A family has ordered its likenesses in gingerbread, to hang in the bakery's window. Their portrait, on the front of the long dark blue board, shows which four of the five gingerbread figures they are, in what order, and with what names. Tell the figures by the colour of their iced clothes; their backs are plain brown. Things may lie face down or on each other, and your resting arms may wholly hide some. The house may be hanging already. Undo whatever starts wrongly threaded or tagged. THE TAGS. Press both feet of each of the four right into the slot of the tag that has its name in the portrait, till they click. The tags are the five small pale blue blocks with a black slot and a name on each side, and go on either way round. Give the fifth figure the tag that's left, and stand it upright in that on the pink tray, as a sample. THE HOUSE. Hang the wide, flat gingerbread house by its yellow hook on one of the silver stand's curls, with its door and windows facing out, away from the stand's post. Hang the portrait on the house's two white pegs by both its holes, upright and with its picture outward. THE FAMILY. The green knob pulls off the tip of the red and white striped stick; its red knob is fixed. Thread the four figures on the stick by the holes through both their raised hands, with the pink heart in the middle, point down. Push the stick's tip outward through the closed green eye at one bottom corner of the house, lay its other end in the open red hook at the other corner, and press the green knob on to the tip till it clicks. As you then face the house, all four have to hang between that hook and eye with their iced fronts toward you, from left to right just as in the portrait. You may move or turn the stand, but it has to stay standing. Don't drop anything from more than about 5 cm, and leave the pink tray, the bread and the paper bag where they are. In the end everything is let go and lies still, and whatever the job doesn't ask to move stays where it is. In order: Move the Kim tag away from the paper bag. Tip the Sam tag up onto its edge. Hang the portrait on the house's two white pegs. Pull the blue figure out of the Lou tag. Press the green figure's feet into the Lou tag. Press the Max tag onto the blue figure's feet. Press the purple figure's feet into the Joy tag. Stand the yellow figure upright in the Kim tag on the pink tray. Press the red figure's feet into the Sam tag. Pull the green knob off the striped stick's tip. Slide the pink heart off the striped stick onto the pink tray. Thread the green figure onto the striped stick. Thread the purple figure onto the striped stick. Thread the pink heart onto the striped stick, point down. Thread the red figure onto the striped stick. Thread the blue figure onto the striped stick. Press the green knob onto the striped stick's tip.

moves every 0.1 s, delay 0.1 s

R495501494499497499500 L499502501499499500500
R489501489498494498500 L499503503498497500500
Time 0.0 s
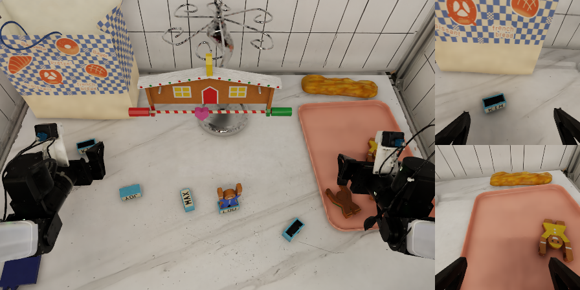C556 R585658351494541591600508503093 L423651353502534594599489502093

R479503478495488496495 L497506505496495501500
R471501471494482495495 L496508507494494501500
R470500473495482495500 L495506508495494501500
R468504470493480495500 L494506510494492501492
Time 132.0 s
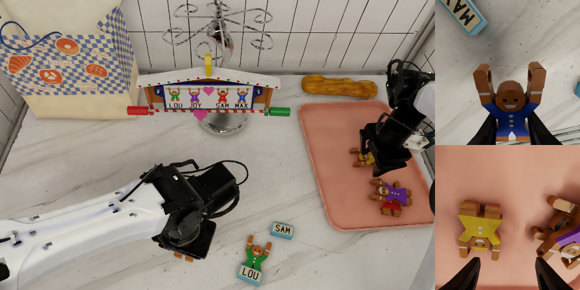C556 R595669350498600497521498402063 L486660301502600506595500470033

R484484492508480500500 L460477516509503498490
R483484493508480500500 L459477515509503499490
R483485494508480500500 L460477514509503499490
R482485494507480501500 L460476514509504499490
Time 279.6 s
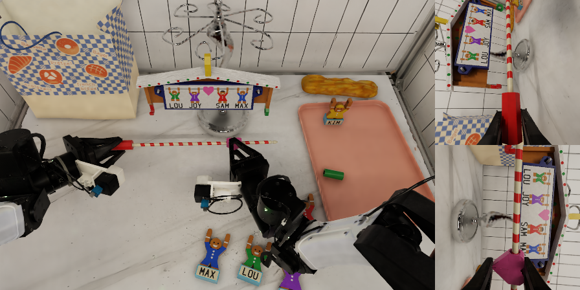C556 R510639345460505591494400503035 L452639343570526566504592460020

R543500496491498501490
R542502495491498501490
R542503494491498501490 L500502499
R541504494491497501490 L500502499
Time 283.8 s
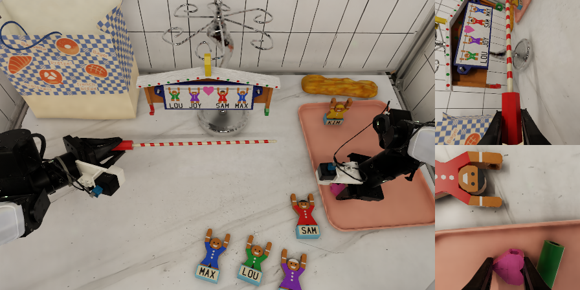C556 R573674335461592505496493600035 L452640343570526566504591460020

R497504483493499501490
R497504483493499501490
R497504484493499501490
R497504484493499500490
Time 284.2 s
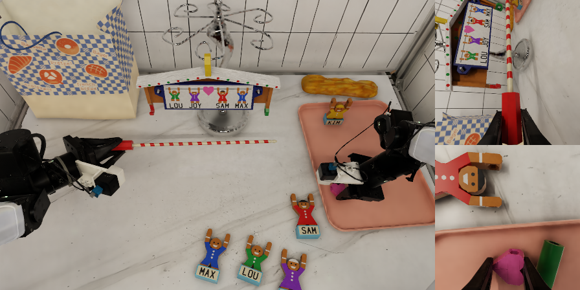C556 R573674334460591505496493600035 L452640343570526566504591460020

R497504484493499500490
R497504484493500500490
R498504484493500500490
R498504484493500500490
R498504485493500500490
R499504486493500500490
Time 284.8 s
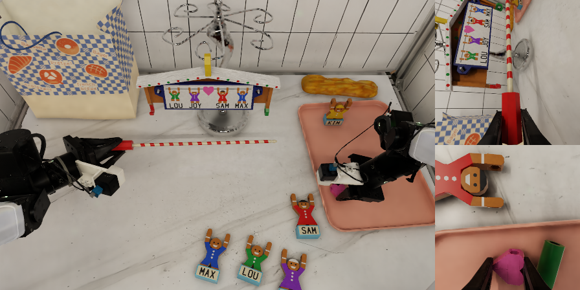C556 R573674334459591505496493600035 L452640343570526566504591460020

R499504486493500500490
R499504486493500500490
R499504486493500500490
R499504486493500500490
R499504486493500500490
R499504486493500500490
R499504486493500500490
R499504487493500500490
R499504487493500500490
R499504487494500500490
R499503490495500500490
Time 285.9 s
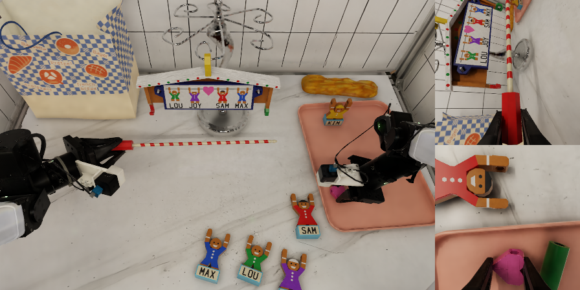C556 R573674332459591503496495600035 L452640343570526566504591460020

R500503493496500499490
R500503493496500499490
R500503495497500499490
R501503497
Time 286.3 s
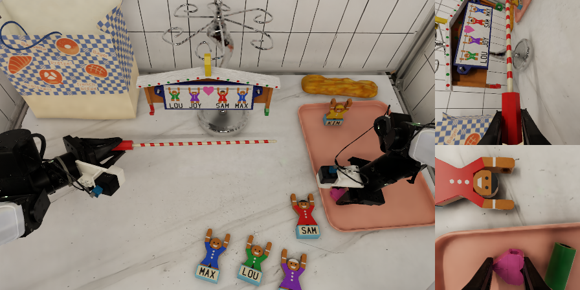C556 R573674331459591501496498600035 L452640343570526566504591460020

R502503498
R502503499
R501502499
R501502499
R501502499
R501502499
R501502499
R501502499
R501502499499500500520
R501502499499500500520
R501502499499500499518
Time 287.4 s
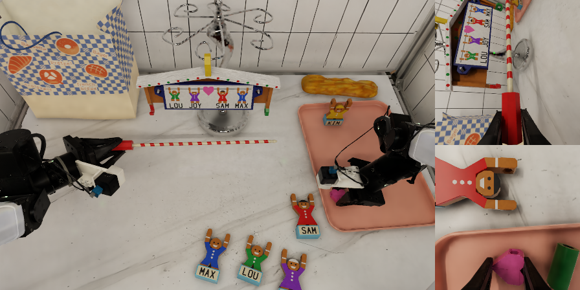C556 R573676328459591496496503600053 L452640343570526566504591460020

R500500500500500500500
hold
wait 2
R500497500 L500500500503500500490
R500493500 L500500500506500500490
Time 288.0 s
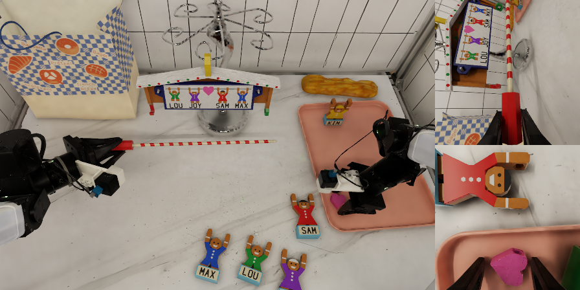C556 R573676328459591496496503600053 L452640343570526566504592460020

R501485500 L500499501512501499490
R501476500 L500496502519502499490
R503466503 L501492503525502499490
R504457511505502500500 L501487502529503499490
